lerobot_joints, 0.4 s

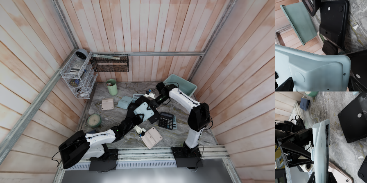R joints 25 107 93 -71 -51 -19, 275 -30 197, -29 74 -61, 59 -36 -72, 14. L joints -54 70 20 27 -9 108, 231 34 133, 67 -64 -37, 1 51 -86, 78. Camera -120 66 893, 63 -2 -78, -3 -100 0
{"right_j1.pos": 25.3, "right_j2.pos": 107.0, "right_j3.pos": 93.3, "right_j4.pos": -71.4, "right_j5.pos": -51.2, "right_j6.pos": -18.8, "right_grip.pos": 17, "left_j1.pos": -53.6, "left_j2.pos": 69.9, "left_j3.pos": 20.4, "left_j4.pos": 27.0, "left_j5.pos": -9.1, "left_j6.pos": 107.9, "left_grip.pos": 89}

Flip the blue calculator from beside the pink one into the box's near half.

{"right_j1.pos": 25.3, "right_j2.pos": 107.4, "right_j3.pos": 94.1, "right_j4.pos": -72.2, "right_j5.pos": -51.3, "right_j6.pos": -19.5, "right_grip.pos": 0, "left_j1.pos": -53.8, "left_j2.pos": 70.0, "left_j3.pos": 20.4, "left_j4.pos": 26.8, "left_j5.pos": -9.4, "left_j6.pos": 107.9, "left_grip.pos": 100}
